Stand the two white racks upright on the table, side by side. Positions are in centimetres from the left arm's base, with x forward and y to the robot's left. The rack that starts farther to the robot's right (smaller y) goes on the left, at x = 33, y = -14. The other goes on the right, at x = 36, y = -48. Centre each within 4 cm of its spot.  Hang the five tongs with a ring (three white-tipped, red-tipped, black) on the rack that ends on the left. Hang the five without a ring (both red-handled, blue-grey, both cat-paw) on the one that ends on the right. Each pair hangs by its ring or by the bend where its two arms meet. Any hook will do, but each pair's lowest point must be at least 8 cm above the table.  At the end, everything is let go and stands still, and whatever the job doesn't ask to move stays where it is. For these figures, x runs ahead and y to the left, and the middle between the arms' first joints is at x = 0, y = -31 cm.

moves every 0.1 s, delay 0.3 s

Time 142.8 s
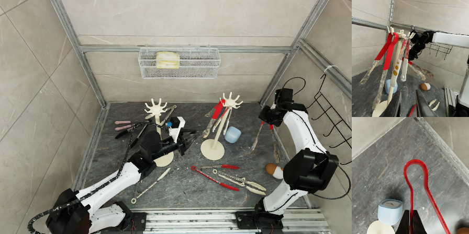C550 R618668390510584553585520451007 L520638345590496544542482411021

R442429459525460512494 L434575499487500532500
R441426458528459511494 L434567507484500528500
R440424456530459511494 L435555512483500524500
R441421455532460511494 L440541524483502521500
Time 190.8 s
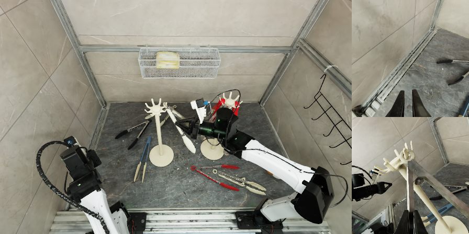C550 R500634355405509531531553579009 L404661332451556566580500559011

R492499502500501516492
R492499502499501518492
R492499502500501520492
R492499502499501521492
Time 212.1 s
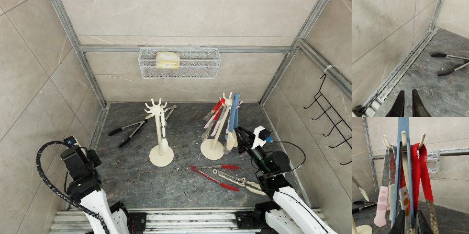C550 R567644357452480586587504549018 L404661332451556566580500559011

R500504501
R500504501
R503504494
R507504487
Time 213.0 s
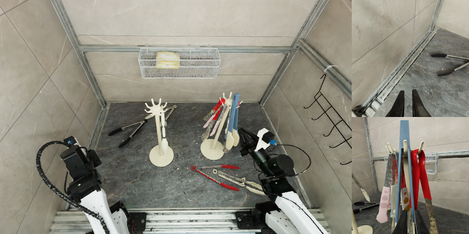C550 R569641352453477586587504549012 L404661332451556566580500559011

R500520499493498499500
R499516501495498500500
R500512501496499500500
R500510501497500500500
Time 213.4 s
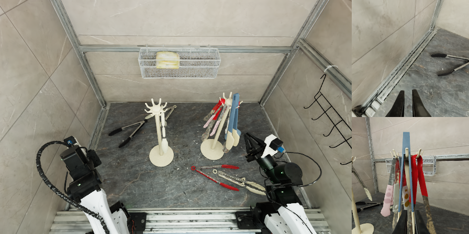C550 R572641347453477585587503549012 L404661332451556566580500559011

R500509501
R500507501
R500505500
hold
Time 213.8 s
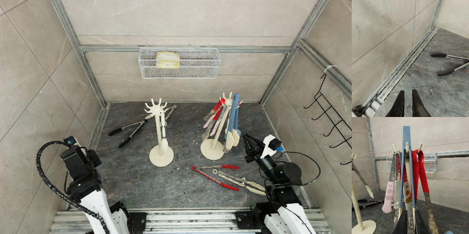C550 R572643347452479585587504550012 L404661332451556566580500559011

hold
hold
hold
R492508498496497496516 L506502509498504499519
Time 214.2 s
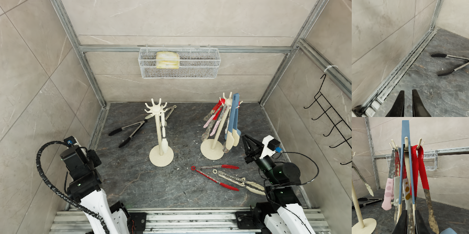C550 R572645347452480586587505549012 L404661332451556566580500559011

R485517496492495493516 L511505519496509498519
R472532492484491487509 L521509537492516496510
R464542488479488482500 L527510548489520495500
R463550487475487476500 L536511558487523495500
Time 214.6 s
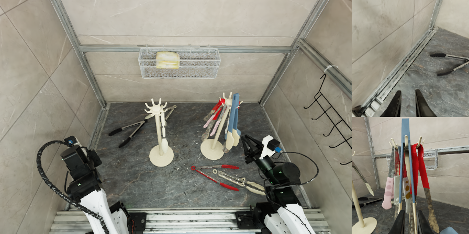C550 R571646347451483586586505550022 L405662334453557567582500557025

R467557488472488472500 L540512562487524496500
R473566490470490468500 L543514562487524497500
R477569490469490466500 L544514561488523498500
R483566488471491465500 L545514560489522498500
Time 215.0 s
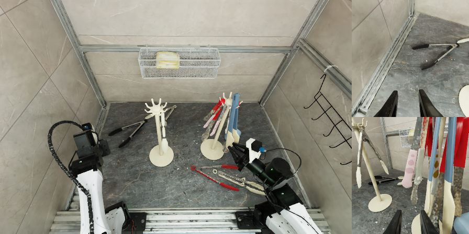C550 R558659342437509577577504563027 L415668350474570567593500537030

R485560488473490465500 L547516559490522498500
R487556485476489465500 L549519557491521498500
R487553484477488466500 L551522556491521499500
R490547483479489469500 L553524554492521499500
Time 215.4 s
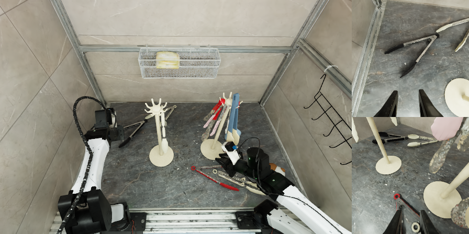C550 R549681338438554557569504572027 L430674372492580560599501512030

R492539484482489472500 L553526553493521499500
R495526488488492478500 L553528550494521499500
R497518491491493483500 L554530549494521499500
R501508495496496490500 L555532548496521500500
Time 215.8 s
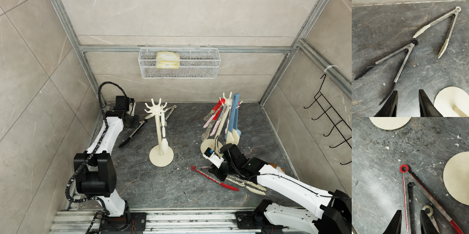C550 R544700333458586529560503580027 L446681393505584553600500491030

R501502499499497494500 L556534546496520500500
R500498500500498497500 L556537543498520499500
R499497501501498498500 L556538542499520499500
R498497501 L550537535500519499500
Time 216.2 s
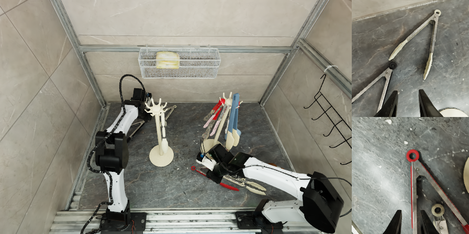C550 R543707329470594517556502583027 L463690412515586549596500471030

R498497501 L545535530501517499500
R498497502 L534528518500514499500
R499498502 L525522511500511499500
L514515502498507499500
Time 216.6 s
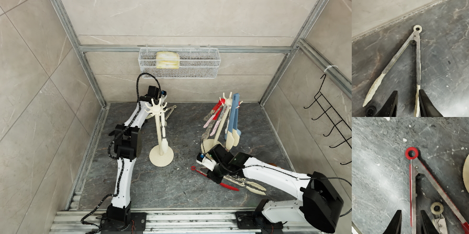C550 R543707329472594518556501583027 L481700429525584549589501454030

L507511497497505499500
L504510495497503499500
L503511494496503500500
L502511494496502500500
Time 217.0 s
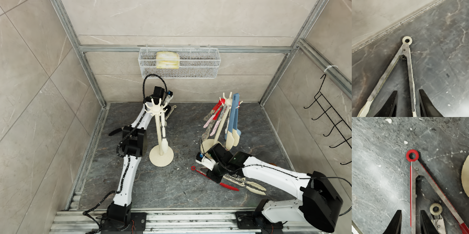C550 R543706330472594518554501584027 L488704434530582550584502446030

L502511494496502500500
L502511495497502500500
L502509496
L501507497
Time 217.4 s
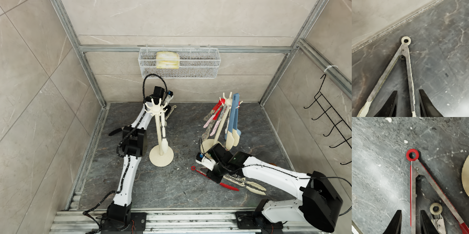C550 R543706329472594517554501584027 L488704434530582549584501445030

L501506498
L500505498
L500503499
hold
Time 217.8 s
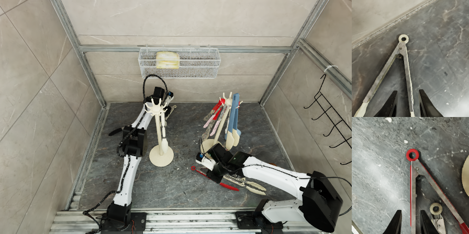C550 R543706329472594517554501584027 L488706433531582547583500444030

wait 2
L502511504500494500500
L503521508500489500500
L503529509500488500500
L501531510501490500500
L497527509502492500500
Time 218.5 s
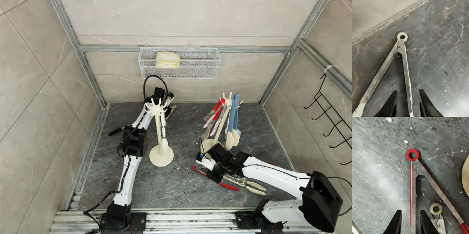C550 R543706329472594517554501584027 L489708433531583546583500445030

L495520511504493500500
L495508512505494499500
L496502511504495499500
L495502506502496500500
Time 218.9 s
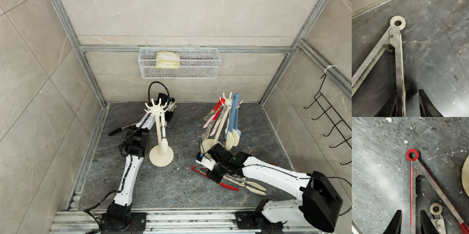C550 R543706329472594517554501584027 L491719432528585545586499449030

L494502505501496501500
L494502505501496501470
L494502505501496501470
L495502504501497500489
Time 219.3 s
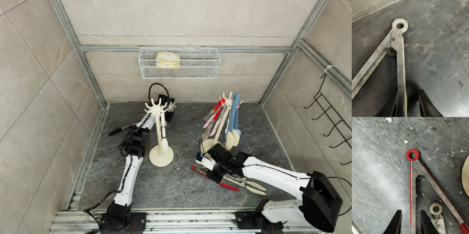C550 R543706329472594517554501584027 L491719434528583548587499450030

L497502503
L498502502
L499502501
L499490501
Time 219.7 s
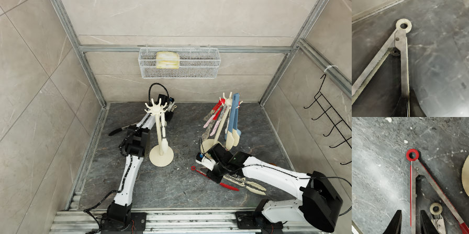C550 R543706329472594517554501584027 L490719435527583549588500452004

L500478500
L499459495
L497441491
L497437490
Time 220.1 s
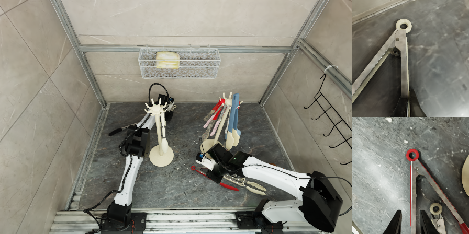C550 R543706329472594517554501584027 L490719435527583549588500453004

L497431490504501499497
L499433495506501499497
L500437500508501498497
L500446502508501498497
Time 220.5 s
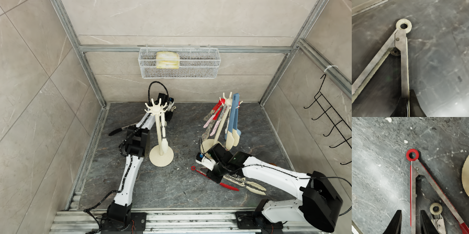C550 R543706329472594517554501584027 L489718432525586544588498453004

L501451503508501498497
L501451503508501498497
L501451503508501498497
L501453504508501498497
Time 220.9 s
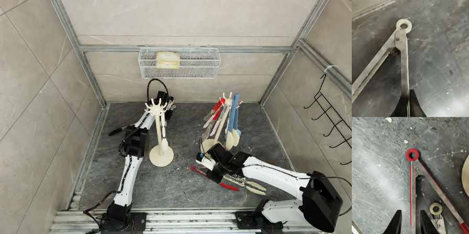C550 R543706329472594517554501584027 L489714430525587543588498453004

L501461505507500499497
L501474504505500499497
L500490502
L500503499
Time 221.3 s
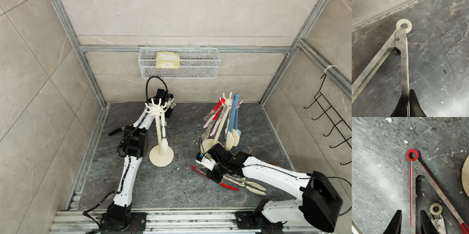C550 R543706330472594517554501584027 L489706430526585546588499453004

L500509499
L499508499
L500508500
L500507500
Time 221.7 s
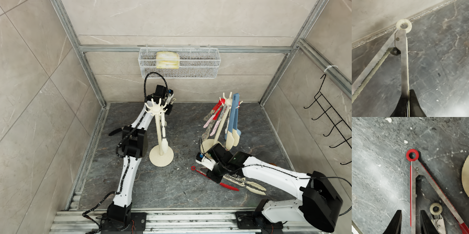C550 R543706330472594517554501584027 L489699431527582550588500453004

L500507500
L500507500
L500507500
L500507500
L500506500
L493502491497501499497
L486498482495502498497
L475481467495502495497
L467452460498502491497
L465419458505502486497
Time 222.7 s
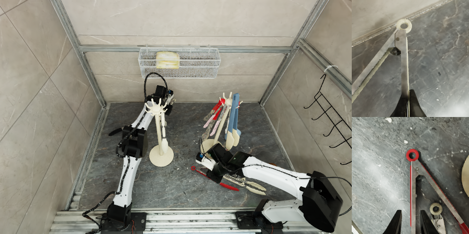C550 R543706330472594517554501584027 L489702430526584547588499453004

L469401460511501483497
L476404454512501482497
L483415448511502482497
L489426444510502482497
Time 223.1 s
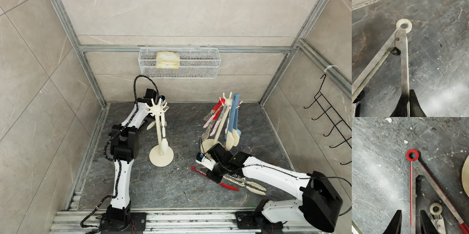C550 R543706330472594517554501584027 L476697416530587539589490455004

L491430441510502482497
L490431439511500482497
L490430437512499481497
L489432435513497481497
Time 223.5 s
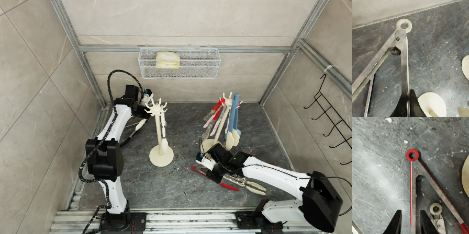C550 R543706330472594517554501584027 L467672399541577549588481456004

L489435433513496480497
L489440431514496480497
L491443430515495481497
L497446427517497482497
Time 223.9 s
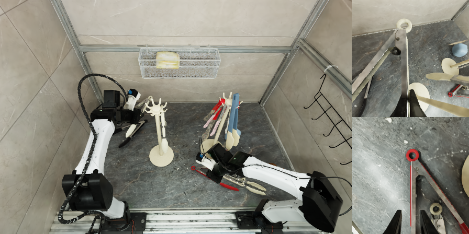C550 R543706330472594517554501584027 L460651380548563561587475458004

L503447425518498483497
L514454427518502485497
L523461431517506486497
L532483453511509489497
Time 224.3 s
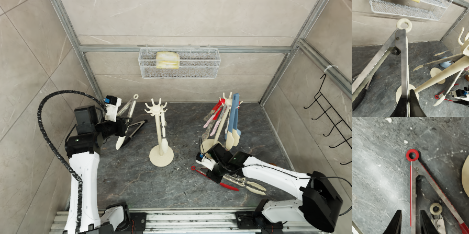C550 R543706330472594517554501584027 L454633358548543576587471461004

L534501474506509491497
L529512495502507494497
L518512506501502496497
L505500509503497498497
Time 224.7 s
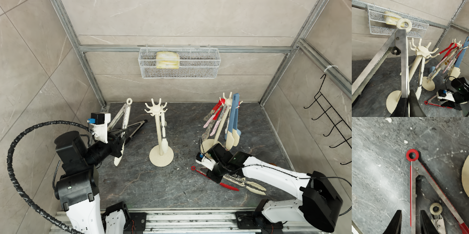C550 R543706330472594517554501584027 L459622337552522583585471455004

L498493507505496499497
L497490504505497499497
L499491502505498499497
L500492501504499499497
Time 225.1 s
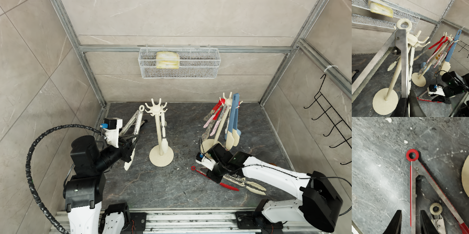C550 R543706330472594517554501584027 L466628336558523578580466451004

L500493500504500500497
L500494500504500500497
L501496500
L501498499
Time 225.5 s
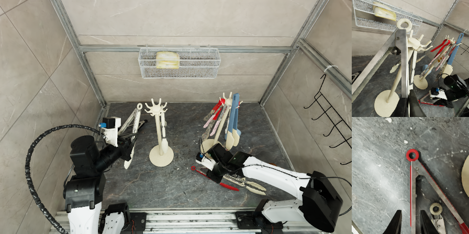C550 R543706330472594517554501584027 L465627337556521580581466452004

hold
hold
hold
hold
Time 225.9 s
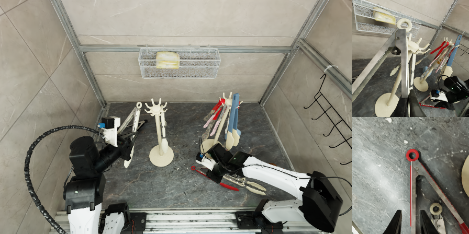C550 R543706330472594517554501584027 L465625337556519581581468451004

L503508501
L505516502
L505519503
L503516504
L500506504
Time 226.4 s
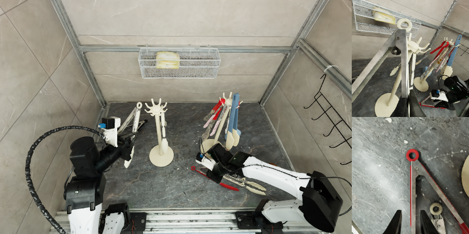C550 R543706330472594517554501584027 L466626337556518581581468451004

L499499503
L498495502
L498496502
L499497501
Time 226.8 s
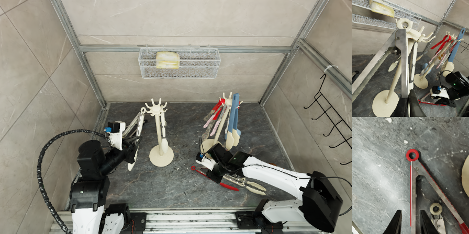C550 R543706330472594517554501584027 L468633338557520580580467451004

L499498501
L499498501
hold
hold
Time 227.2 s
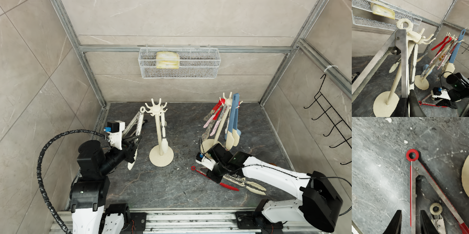C550 R543706330472594517554501584027 L467632338556519580581468451004

hold
L503503500499502500497
L506507500498503500497
L507512501498503500497
L506516503497503500497
L503514503497501500497
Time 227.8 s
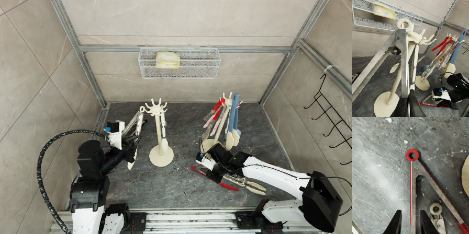C550 R543706330472594517554501584027 L467632338556519581581468451004

L501509502
L501505501
L500504501
L500504501
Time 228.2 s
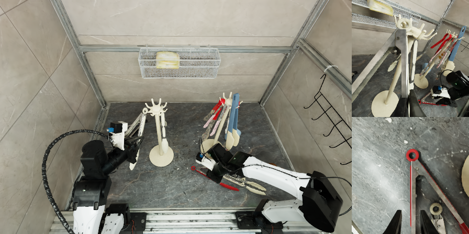C550 R543706330472594517554501584027 L469635339558520579580467449004

L500504501
L500504501
L500504501
L500503501
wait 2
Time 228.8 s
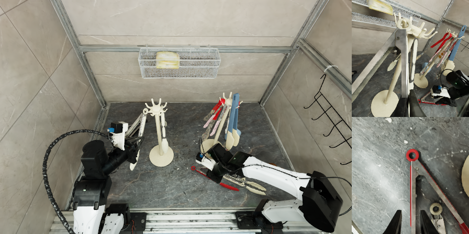C550 R543706330472594517554501584027 L469635339558521579580467449004

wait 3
L502502501502500498497
L504505503505500496497
L505506504507500494497
L506502504509499492497
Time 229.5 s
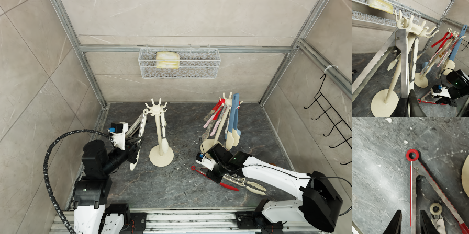C550 R543706330472594517554501584027 L469636339558521578580466450004

L505501505509499491497
L506501505509499490497
L507502506510499488497
L508502507511499487497
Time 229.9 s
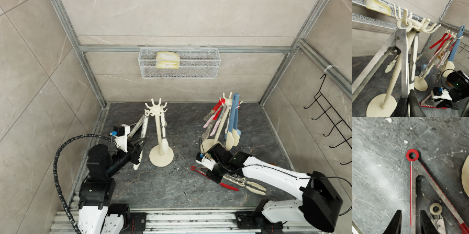C550 R543706330472594517554501584027 L471640340560513579577465447004

L508502507511499486497
L508502507511499486497
L508501507510499486497
L508500508510499487497
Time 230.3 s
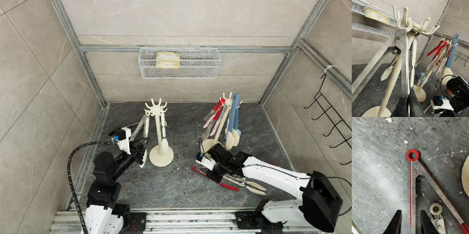C550 R543706330472594517554501584027 L474642343561498580574464443004

L507500508509500488497
L506499506509500489497
L505499505509500489497
L505499504509499490497
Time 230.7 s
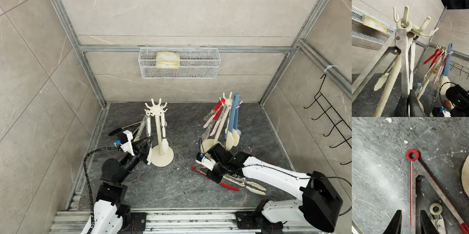C550 R543706330472594517554501584027 L477643345559481578569461439004

L504498503507499491497
L502498502506499493497
L500498500503499495497
L499499500501499497497
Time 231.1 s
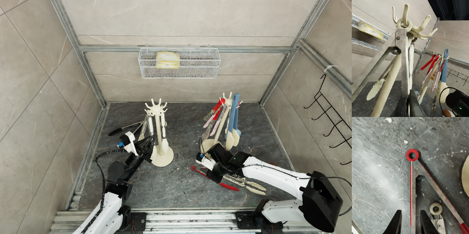C550 R543706330472594517554501584027 L479644348557469576565461435004

hold
hold
hold
L499501500500500499514
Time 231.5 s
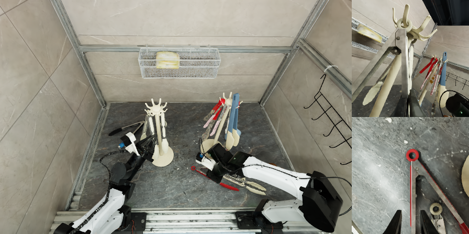C550 R543706330472594517554501584027 L480645348556464575563460433004

L499501500500500499508
L499501500500500499508
L500504501
L500505502498500501505
L501506502
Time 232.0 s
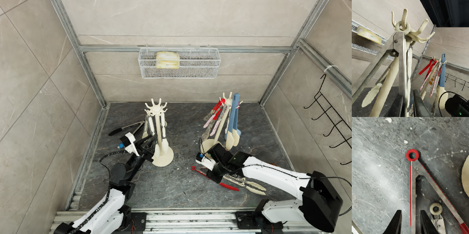C550 R543706330472594517554501584027 L480643348555462574563460433013

L501506502
L501506502
L496505495
L492504488
